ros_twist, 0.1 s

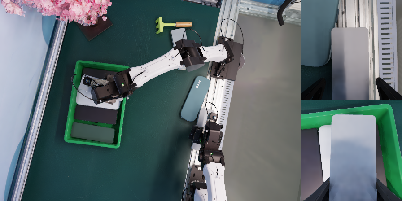R 481 -35 103, 48 -6 -87, -7 -100 3, 68. L 16 42 42, -1 -43 -90, -100 2 0, 87. Camera 250 88 1191, 3 -10 -99, -98 -22 0

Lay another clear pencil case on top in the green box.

right_twist: {linear: {x: 0.024, y: 0.028, z: -0.007}, angular: {x: 0.04, y: -0.02, z: 0.17}}
right_gripper: {position: 0.057}
left_twist: {linear: {x: 0.002, y: 0.006, z: -0.019}, angular: {x: 0.03, y: -0.03, z: -0.05}}
left_gripper: {position: 0.088}
